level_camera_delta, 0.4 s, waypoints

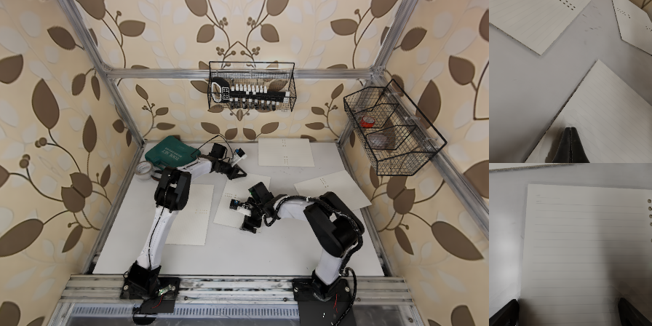R -4 865 411, -52 83 17, 21 -7 97, 93. L -7 867 643, 83 56 6, 34 -40 -85, 0. Camera 884, -1 77 64, 100 1 0

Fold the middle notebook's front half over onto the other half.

R504493514504501498501 L497511504498498504500
